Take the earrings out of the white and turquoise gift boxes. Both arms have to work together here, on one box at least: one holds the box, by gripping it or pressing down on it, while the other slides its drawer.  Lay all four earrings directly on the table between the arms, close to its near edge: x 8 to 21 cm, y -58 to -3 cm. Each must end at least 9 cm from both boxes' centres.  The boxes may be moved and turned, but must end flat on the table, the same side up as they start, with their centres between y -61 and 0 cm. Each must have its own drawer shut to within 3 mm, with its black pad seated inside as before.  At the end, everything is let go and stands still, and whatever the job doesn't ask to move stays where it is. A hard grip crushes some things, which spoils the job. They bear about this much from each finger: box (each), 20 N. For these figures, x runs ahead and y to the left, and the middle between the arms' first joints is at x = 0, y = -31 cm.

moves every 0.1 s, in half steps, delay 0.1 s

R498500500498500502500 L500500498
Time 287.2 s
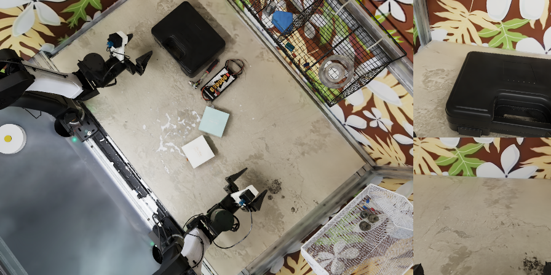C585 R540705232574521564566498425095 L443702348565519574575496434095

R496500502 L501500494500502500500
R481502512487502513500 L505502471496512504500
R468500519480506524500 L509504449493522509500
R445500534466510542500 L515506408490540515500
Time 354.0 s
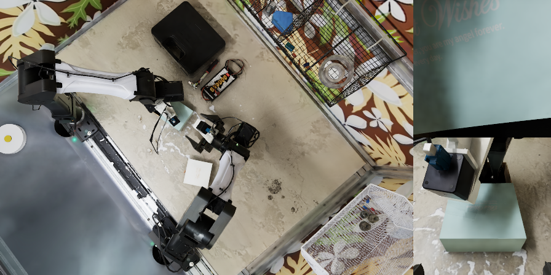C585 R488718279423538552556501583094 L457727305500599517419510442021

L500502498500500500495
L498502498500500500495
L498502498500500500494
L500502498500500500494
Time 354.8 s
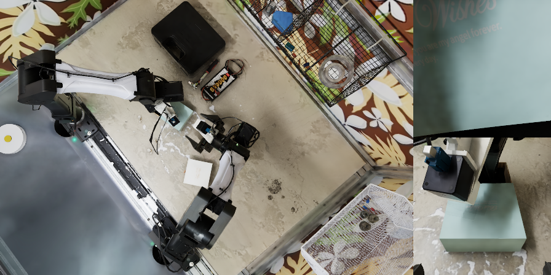C585 R488718279423538552556501583094 L456727305499599517419510442007

L498420476498498498495
L492402459496496496495
L470412421489490495495
L446436391482482498507
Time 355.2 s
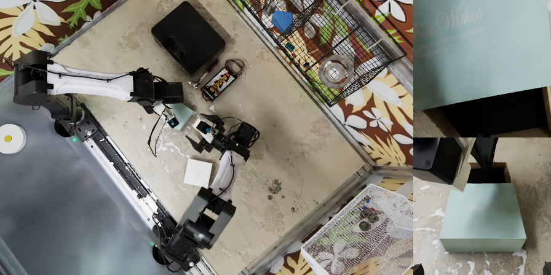C585 R488718279423538552556501583094 L457719302500599517418510443006

L430480373476478501500
L424516369472472503500
L439548400476474502500
L468564427480474498500
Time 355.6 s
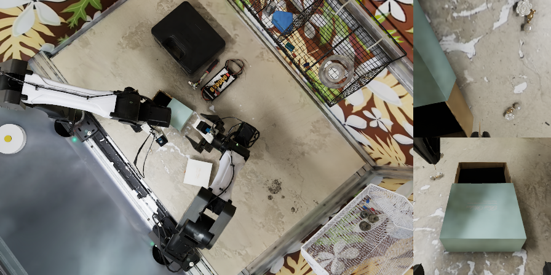C585 R488718279423538552556501583094 L444719281496600509421502439006

L497558456485480492500
L515550474489484489500
L520536482491490491500
L517526486493492493500
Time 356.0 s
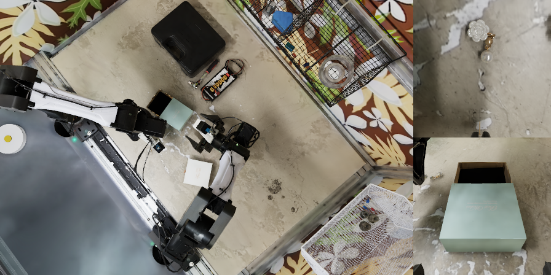C585 R488718279423538552556501583094 L442728278496600505425501434006

L515514486493494493500
L509506489493496495500
L507502489494496497500
L503500490494496499500
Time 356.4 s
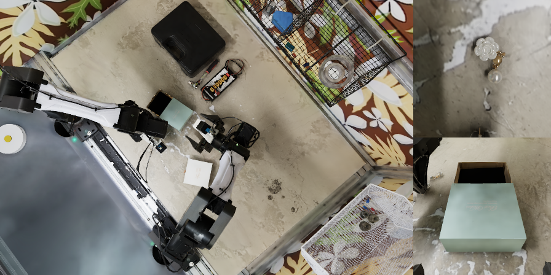C585 R488718279423538552556501583094 L443730277499600504426502433006

L501500490
L499500492
L499500492
L500500496
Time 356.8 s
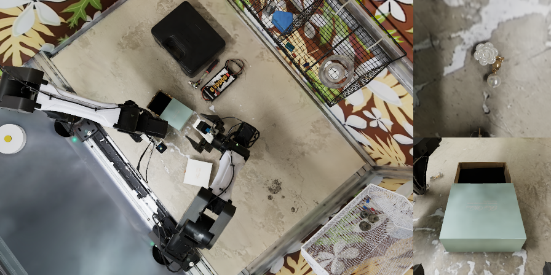C585 R488718279423538552556501583094 L444730277499600502427501432006

hold
hold
hold
hold
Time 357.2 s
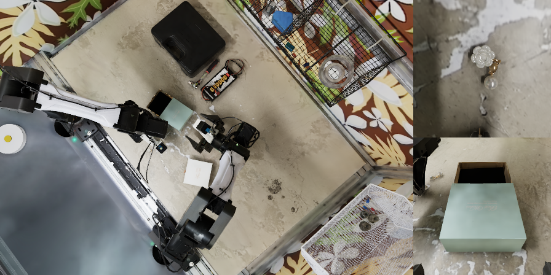C585 R488718279423538552556501583094 L444730276499600501427500431006

L500498500502500500515
L500498500502500500515
L500492500502500500510
L500484502
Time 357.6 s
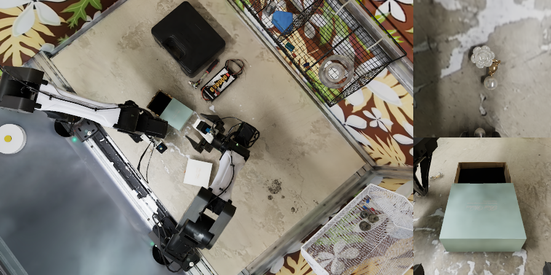C585 R488718279423538552556501583094 L444730276499600501428500431020

L501454512498500496500
L502426522495496492500
L502404554484490478500
L501396586472484467500
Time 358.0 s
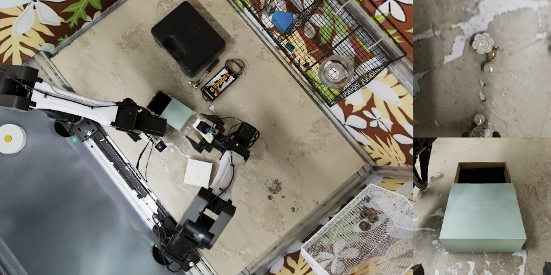C585 R488718279423538552556501583094 L444724279502600499430500428020

L490428620465482457500
L481466629461484454500
L483502610463492456500
L504510592467498449500
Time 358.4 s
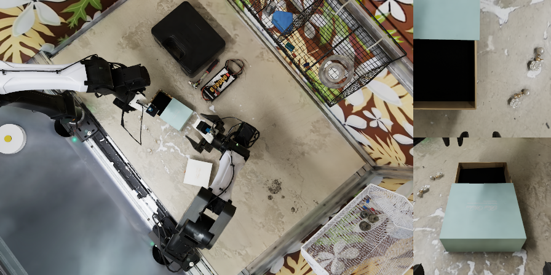C585 R488718279423538552556501583094 L440717300520597486446499416020

L522502552479508454500
L529496523488514461500
L526490503495514474500
L522488496498512482500
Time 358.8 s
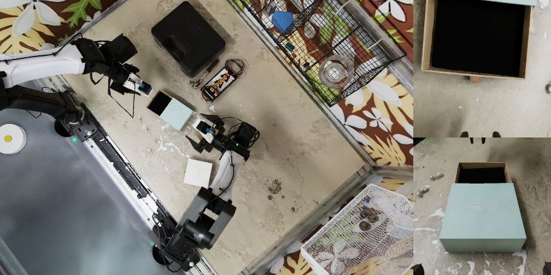C585 R488718279423538552556501583094 L440719310537590476449498414020

L514490499499508488500
L510492499499506490500
L508494501499506492500
L508494501499504492500
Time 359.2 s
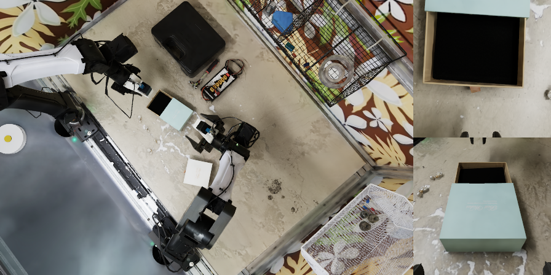C585 R488718279423538552556501583094 L441718309539589475447499415020

L506496501499504494500
L504496500
hold
hold
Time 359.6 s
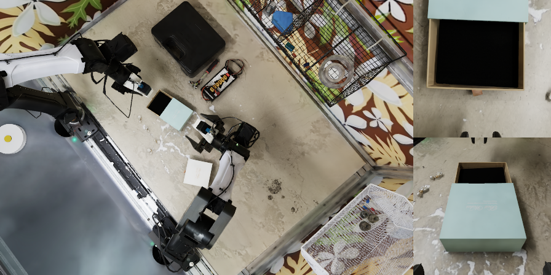C585 R488718279423538552556501583094 L441718309541587474446500416020

hold
R498506502500500500460 L502506500502500502500
R498510502500500500460 L504512500502500504500
R493530509500498500464 L514536497507502511500
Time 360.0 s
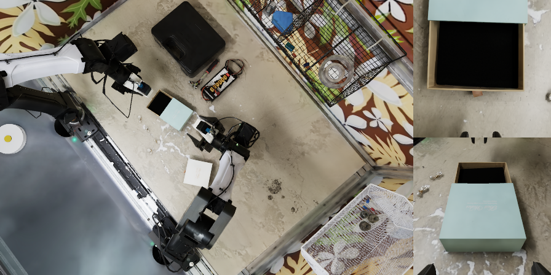C585 R489718279423538552556501583065 L442718309541587474446500416020

R487552513498496500485 L521558492512504519500
R480558516496496502492 L533558487514502517500
R474564517494498503500 L541546488513498513500
R476550517494500503500 L553520488513492505500
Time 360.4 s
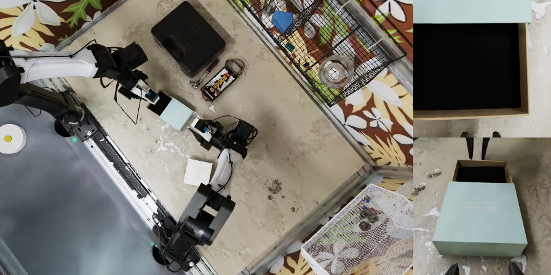C585 R486722281423538551554499584040 L445727305532591473441497420020

R478538516494502503500 L561508484510492503500
R487534511492502503500 L564502479508492503500
R492534505492502503500 L562502477508490503500
R498534500492502503500 L558502480506490503500
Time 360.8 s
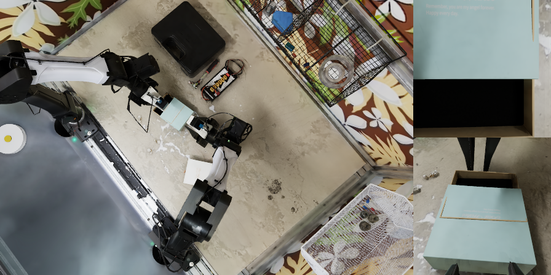C585 R483723283422537551554498584040 L454727300532591475440499420020

R498534498492502503500 L554500480506490501500
R498534496490502503500 L549500485506490501500
R495534494490500503500 L543500487506492501500
R495532492490500503500 L530502497506492501500
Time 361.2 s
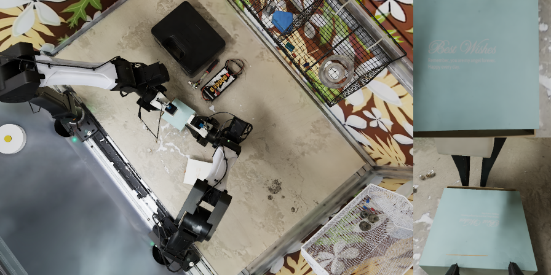C585 R484724284423537551555498584040 L461727296532592475441499419020

R493524495492500503500 L520502502506492501500
R493514495 L515502505506494499500
R498500496 L509500507506496497500
R505486493 L494496519506496497500
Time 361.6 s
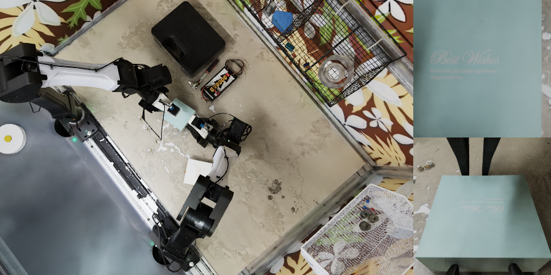C585 R484728283423539551556502583040 L461727296531592476443498418020

R511480491 L479492528506496497500
R513480493 L476492525506498499500
R518476496 L480490520
R518476502508500497500 L491488509
